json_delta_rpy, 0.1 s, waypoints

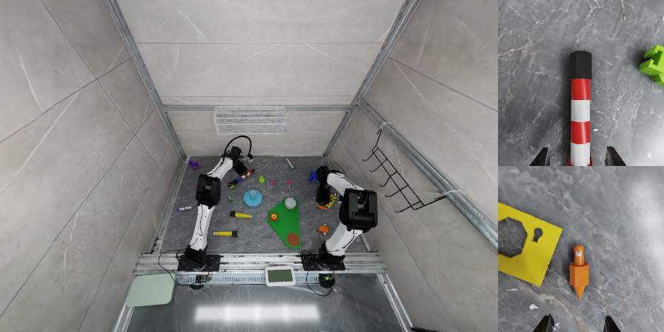R 304 -382 74, -8 -23 -97, -92 40 -2, 40. L 540 91 72, 30 -39 -87, -80 -61 0, 41. Camera -122 65 910, 65 -1 -76, -1 -100 0

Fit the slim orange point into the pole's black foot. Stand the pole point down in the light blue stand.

{"right": {"position": {"x": -1.9, "y": 0.5, "z": 0.7}, "rotation": {"roll": 0.1, "pitch": 0.6, "yaw": 0.3}}, "left": {"position": {"x": -0.1, "y": 0.4, "z": 0.8}, "rotation": {"roll": -0.1, "pitch": -0.1, "yaw": 0.9}, "grip": 0.42}}
